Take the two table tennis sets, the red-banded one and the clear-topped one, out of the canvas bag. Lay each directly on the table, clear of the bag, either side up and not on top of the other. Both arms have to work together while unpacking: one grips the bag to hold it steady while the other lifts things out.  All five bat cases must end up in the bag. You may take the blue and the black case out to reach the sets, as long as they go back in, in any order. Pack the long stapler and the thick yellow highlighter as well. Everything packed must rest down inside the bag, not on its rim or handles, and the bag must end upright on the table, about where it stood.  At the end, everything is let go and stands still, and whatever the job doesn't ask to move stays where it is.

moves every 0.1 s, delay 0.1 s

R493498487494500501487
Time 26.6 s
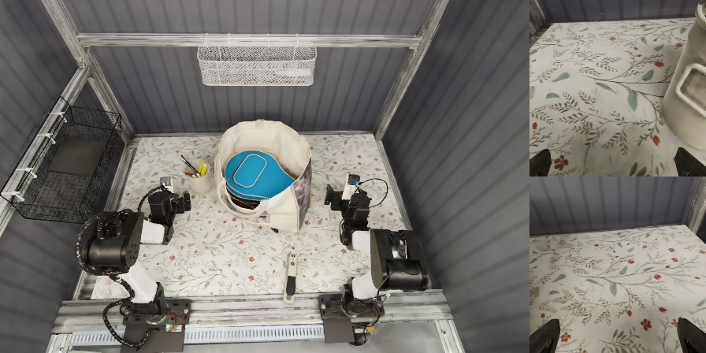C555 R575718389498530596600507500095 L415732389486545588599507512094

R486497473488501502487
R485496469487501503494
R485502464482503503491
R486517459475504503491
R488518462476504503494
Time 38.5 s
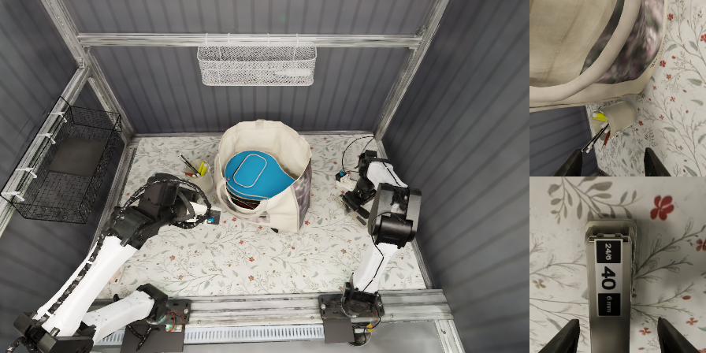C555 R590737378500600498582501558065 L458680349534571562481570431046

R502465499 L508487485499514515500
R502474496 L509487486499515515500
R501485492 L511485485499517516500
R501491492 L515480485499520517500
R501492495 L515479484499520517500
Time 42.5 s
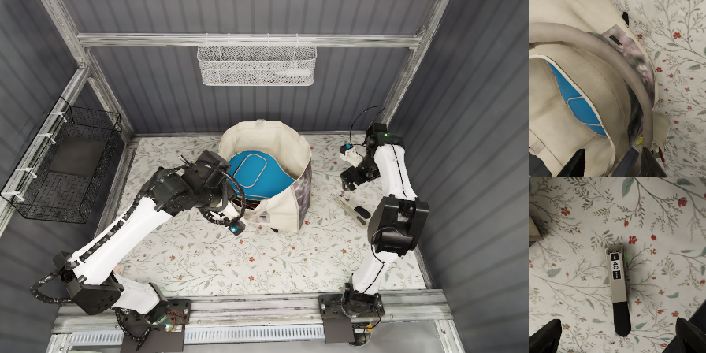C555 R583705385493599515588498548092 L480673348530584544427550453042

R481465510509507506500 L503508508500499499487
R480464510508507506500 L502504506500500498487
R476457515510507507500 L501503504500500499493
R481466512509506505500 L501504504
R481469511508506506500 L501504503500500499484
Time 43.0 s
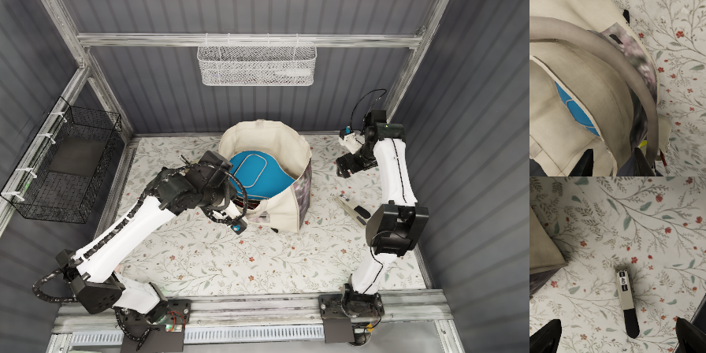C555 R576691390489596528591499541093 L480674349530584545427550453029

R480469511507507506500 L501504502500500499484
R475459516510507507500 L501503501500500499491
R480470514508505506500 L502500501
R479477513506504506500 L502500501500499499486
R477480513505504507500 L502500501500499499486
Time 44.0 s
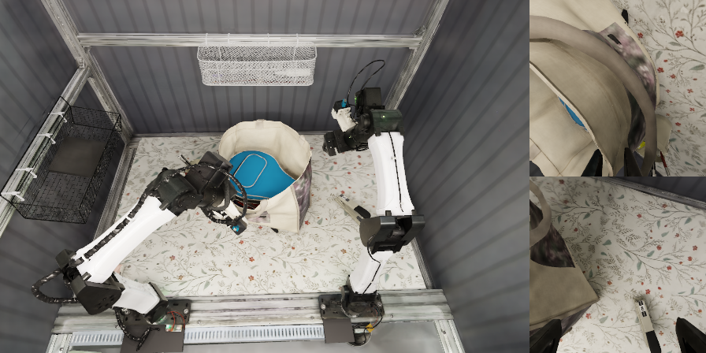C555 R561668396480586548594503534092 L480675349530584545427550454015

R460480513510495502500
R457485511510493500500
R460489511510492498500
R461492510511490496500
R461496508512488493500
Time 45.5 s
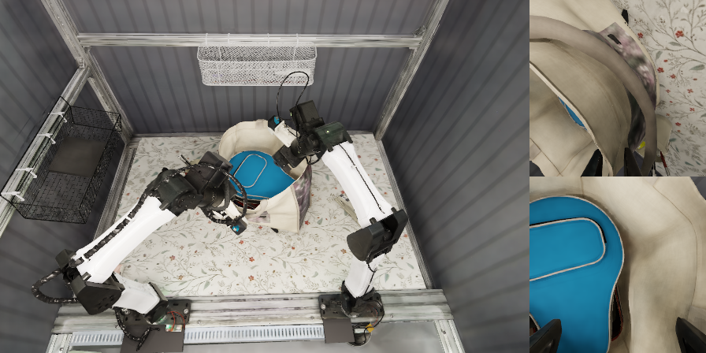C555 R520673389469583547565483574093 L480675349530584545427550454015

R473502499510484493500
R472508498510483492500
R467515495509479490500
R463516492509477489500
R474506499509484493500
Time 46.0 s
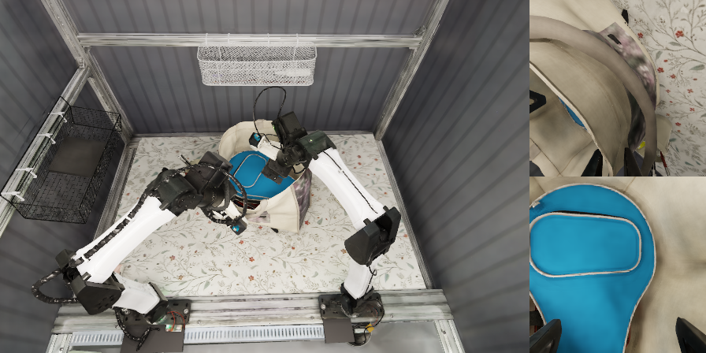C555 R509679383467584542543474586093 L480675349530584545427550454015

R477509502508486493500
R478512503507487493500
R476516502506486493500
R479515503505489494500
R482515505504491495500
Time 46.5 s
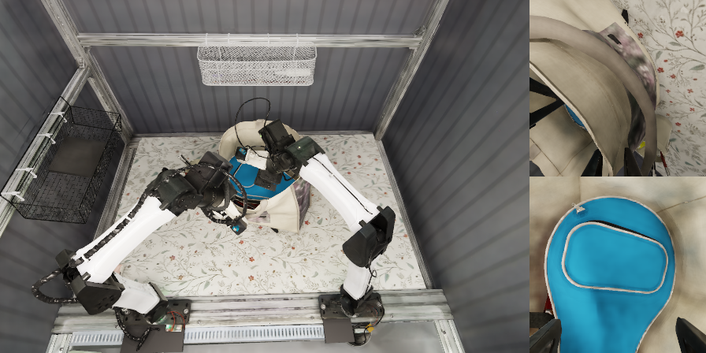C555 R502682379465585540523467591093 L480675349530584545427550454015

R484513506504492495500
R484513505504493495500
R484513505503493496500
R485512505503494496500
R486512506503494496500
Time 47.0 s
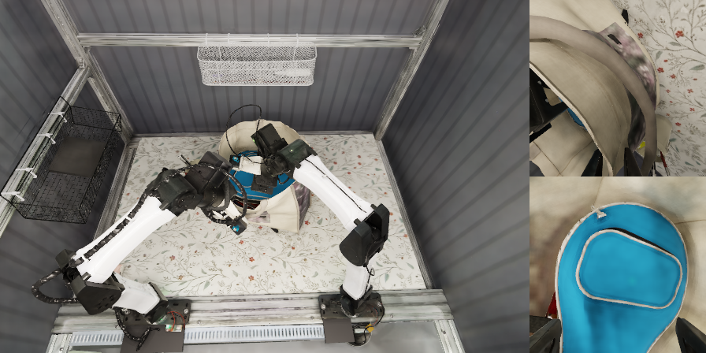C555 R498685378465586538513465593093 L480675349530584545427550454015

R486512505503494496500
R486511505503495497500
R488508506503496498500
R490507507503498498500
R491507508503499499500
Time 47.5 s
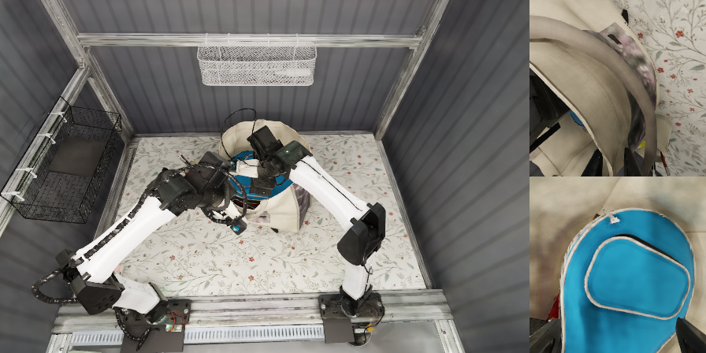C555 R496687377465587536506464593093 L480675349530584545427550454015

R491507508
R492507508
R492506507
R494506506
R496504504
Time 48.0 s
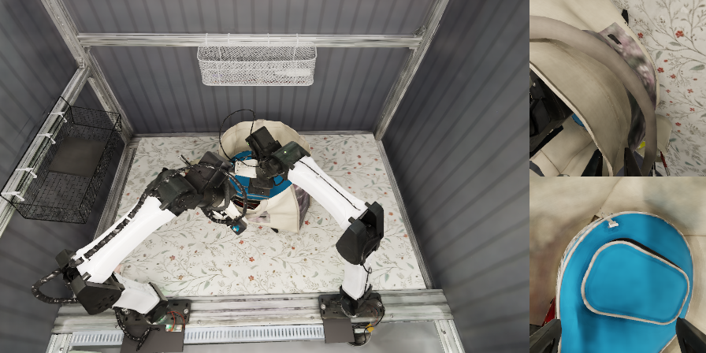C555 R495688378466586537506462593093 L480675349530584545427550454015

R498501503
hold
hold
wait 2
R498505496495500506500
R496510492491500512500
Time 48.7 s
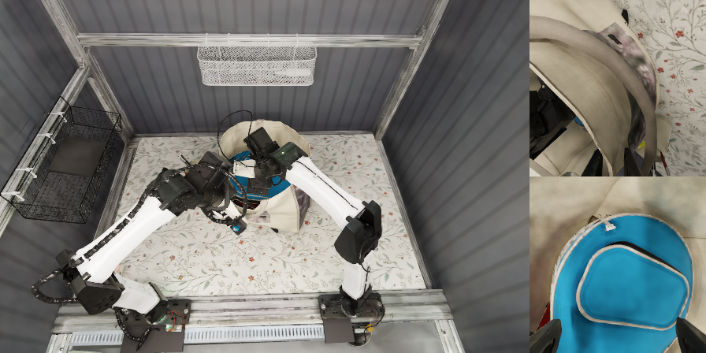C555 R494689379466586538505461592093 L480675349530584545427550454015

R494516490488501516500
R494512490489502518500
R494503495494502516500
R494498498498502513500
R496494502503502508500
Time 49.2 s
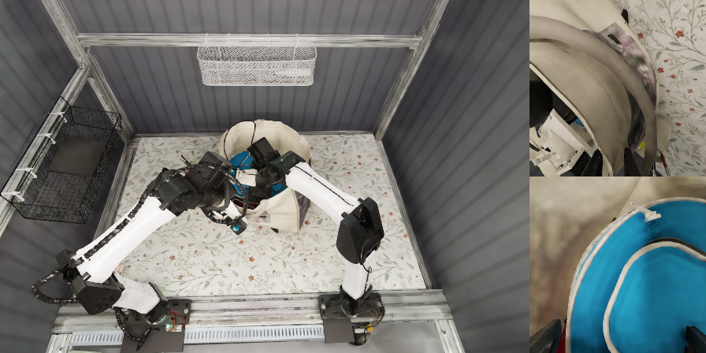C555 R492702375459587526508475597093 L480675349530584545427550454015

R500495504505503503500
R505492506510506499500
R511489509514510496500
R511488506512509496500
R513485509513511495500
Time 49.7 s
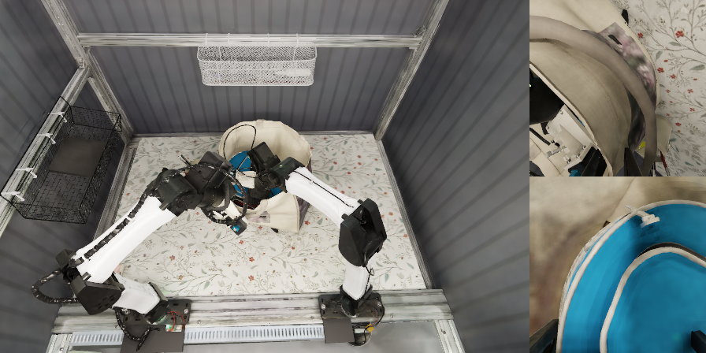C555 R492704377459585534511468594093 L480675349530584545427550454015

R514484511514512495500
R514482510514512495500
R514480510514512496500
R514479512513512496500
R514479512512512496500
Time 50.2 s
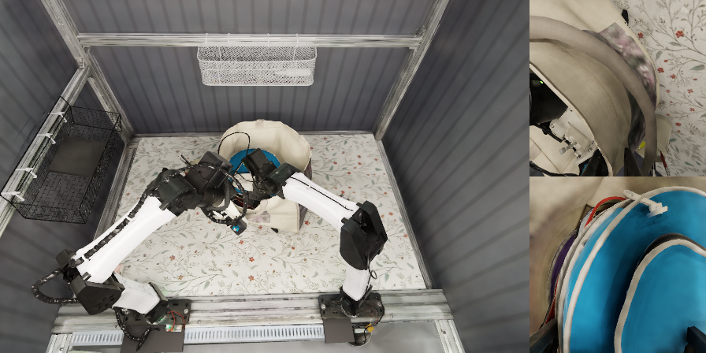C555 R494704379471583547515455588093 L480675349530584545427550454015

R512480510510510498500
R510481509508508500500
R509482508506506501500
R508482507506505502500
R508482507506505502500
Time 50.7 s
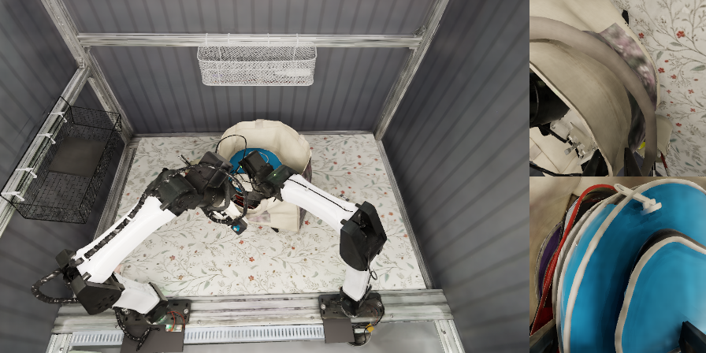C555 R495703380477582553516450585093 L480675350530584545427551453015

R507482507505505502500
R506483506505504503500
R504484504504503503500
R502487504504502503500
R501493504502502502500
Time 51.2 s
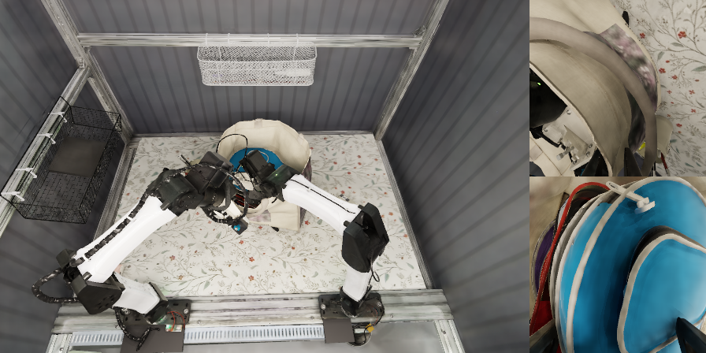C555 R497700380478580556519447583093 L481675350530584545428551453015

R499498503
R498501503
R498501502
R498501502
R498501502
R498501502
R498501501
R498501501
R498501500
R497501500
R498501500
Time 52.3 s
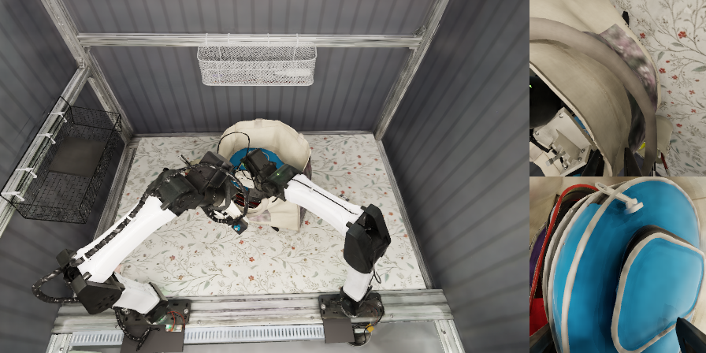C555 R497698381478579558521446582093 L481675350530584545428551453015

R498502500
R499502500
R499503500
R500499502501499499500
R502496504
R503492505502499499500
R504489505503500498500
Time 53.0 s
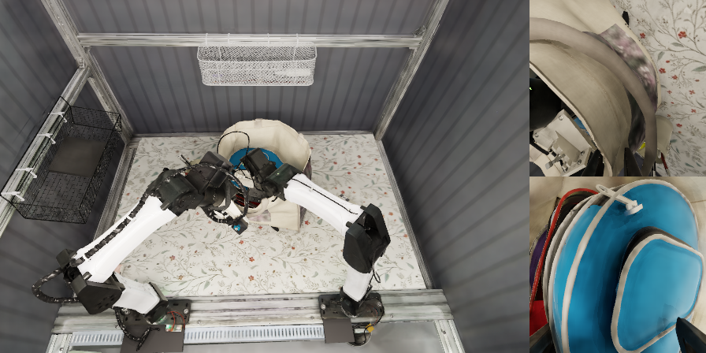C555 R497698381477579557521446582093 L481675350530584545428551453015

R505486506503500498500
R506484507504500498500
R507483508504501498500
R509483508504501498500
R510482509504502498500
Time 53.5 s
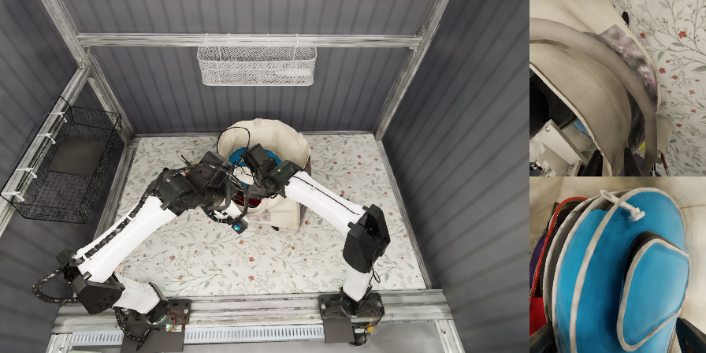C555 R496693382476578558521446581093 L481675350530584545428551453015

R511482510504503498500
R512481511504503498500
R512481511504503498500
R511487510504503497500
R510492509504503497500
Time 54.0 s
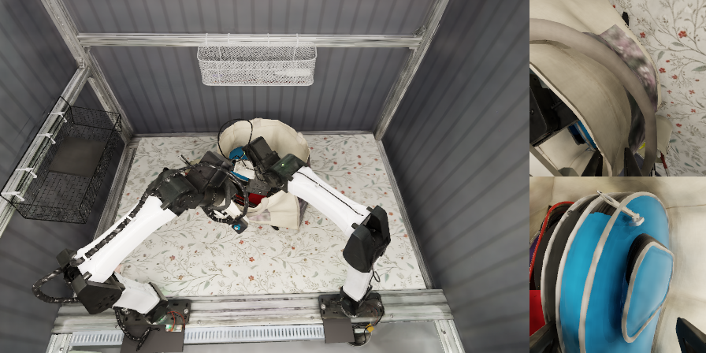C555 R497687383476577559522445580093 L481675350530584545428551453015

R509497509503502497500
R509498508503502497500
R508498508503502497500
R508499508503502497500
R507498508503502497500
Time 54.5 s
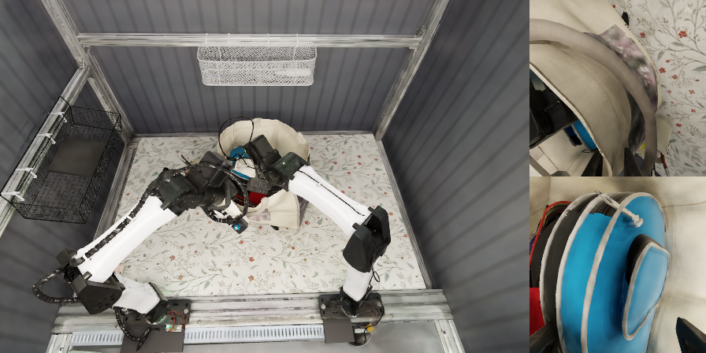C555 R498686383476577559522445580093 L481675350530584545428551453015

R506498507503503498500
R506498506503503498500
R505498506503503498500
R505499506502502499500
R504499505502502499500
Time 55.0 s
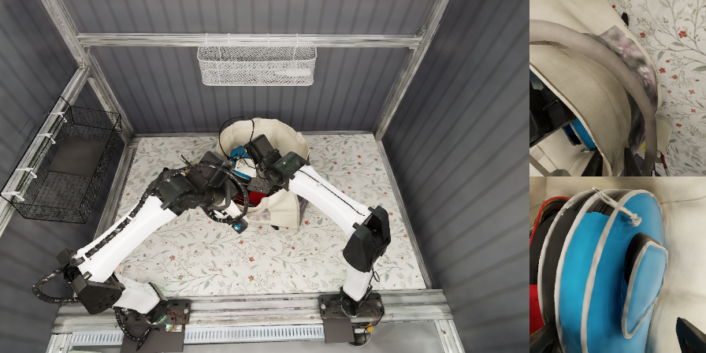C555 R499686384477577560521444580093 L481675350530584545428551453015

R503499504
R502499503
R501500502
hold
hold
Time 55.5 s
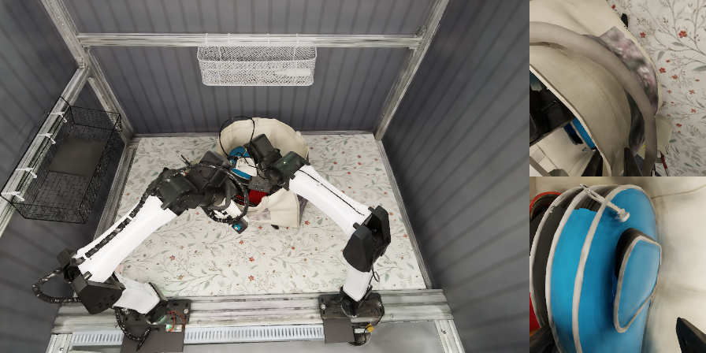C555 R499685385479576562522442578093 L481675350530584545428551453015

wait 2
R500502498
R499502497
R499502496
R498501494
R498502495
R499502495
R498502495
R498502495
R498502495
R499502495
R499502495
R499502495
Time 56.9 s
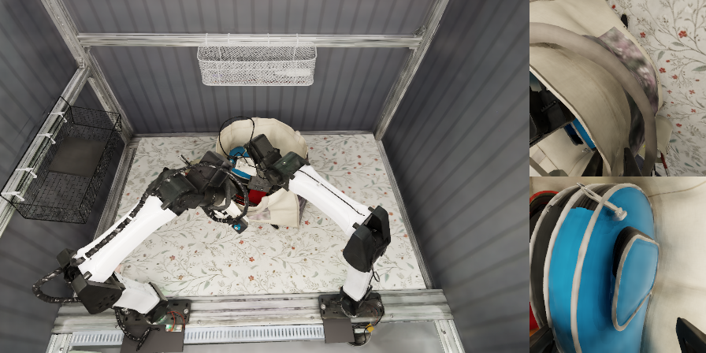C555 R499685385479575563522441578093 L481675350530584545428551453015

R499502495
R499502496
R499502496
R499501496
R499501496
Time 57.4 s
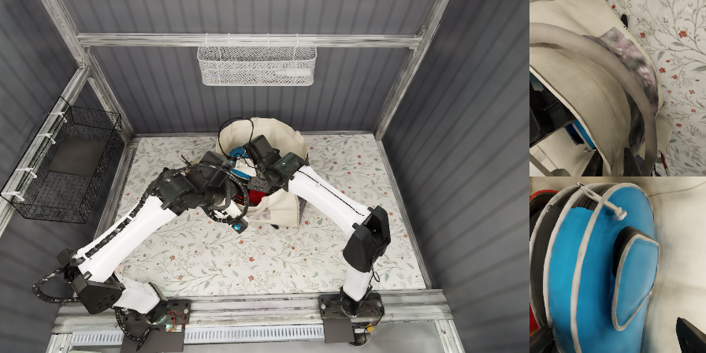C555 R499685385480575563522441577093 L481675350530584545428551453015

R499500496
R499500496
R499500497
R499500497
R499500497
R499500497
R499500497
R499500497
R500500497
R500500497
R500500497
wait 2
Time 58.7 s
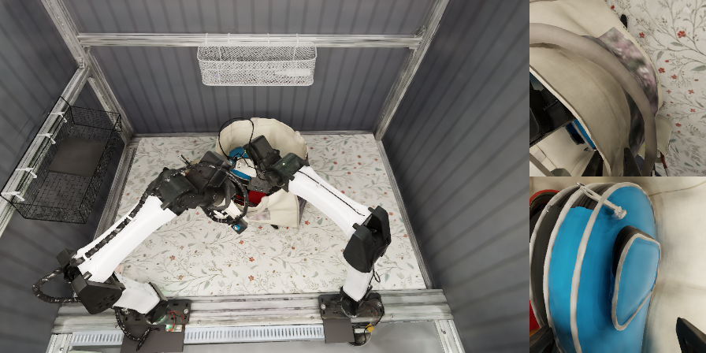C555 R499686384479575563523442578093 L481675350530584545428551453014

hold
R499500498
R499500497
R499500496
R498500495
R498501495
R498501495
R499501496
R499501497
R499501498
R499501498
R499501498
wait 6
R500500499
R499500497
